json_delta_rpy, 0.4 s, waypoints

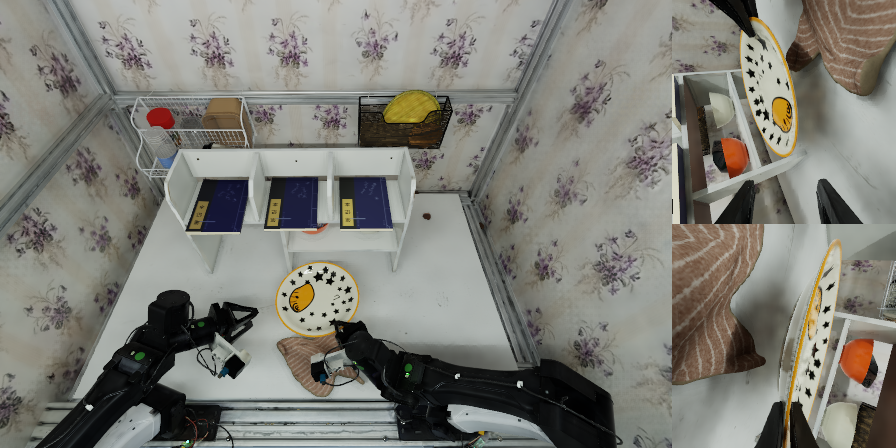R 187 -72 103, 74 49 -46, 34 32 88, 4. L 189 136 143, 47 -76 -46, -24 39 -89, 41. Camera -138 -65 864, 65 0 -76, 0 -100 0

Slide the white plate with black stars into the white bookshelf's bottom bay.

{"right": {"position": {"x": 3.0, "y": 23.0, "z": 12.1}, "rotation": {"roll": 2.8, "pitch": -1.6, "yaw": 7.0}, "grip": 0.00}, "left": {"position": {"x": 0.0, "y": 0.0, "z": 0.1}, "rotation": {"roll": 0.0, "pitch": -0.1, "yaw": 0.0}, "grip": 0.47}}
